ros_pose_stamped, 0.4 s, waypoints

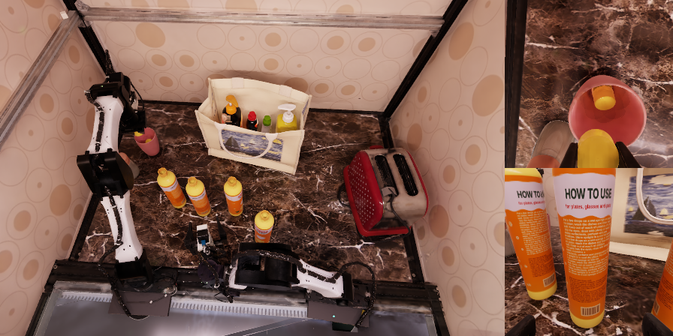R 176 131 80, 96 26 -1, 26 -96 -2, 86. L 485 409 147, 19 8 -98, 21 -98 -4, 30. Camera -119 -42 977, 50 3 -87, 6 -100 0
right_pose: {position: {x: 0.1757, y: 0.1315, z: 0.0801}, orientation: {x: -0.703, y: -0.089, z: -0.698, w: 0.099}}
right_gripper: {position: 0.0855}
left_pose: {position: {x: 0.4848, y: 0.4090, z: 0.1474}, orientation: {x: -0.990, y: -0.102, z: -0.097, w: 0.029}}
left_gripper: {position: 0.0304}

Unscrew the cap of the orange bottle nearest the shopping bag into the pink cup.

right_pose: {position: {x: 0.1759, y: 0.1309, z: 0.0829}, orientation: {x: -0.703, y: -0.088, z: -0.699, w: 0.097}}
right_gripper: {position: 0.0857}
left_pose: {position: {x: 0.4902, y: 0.4003, z: 0.1431}, orientation: {x: -0.990, y: -0.093, z: -0.101, w: 0.011}}
left_gripper: {position: 0.0000}
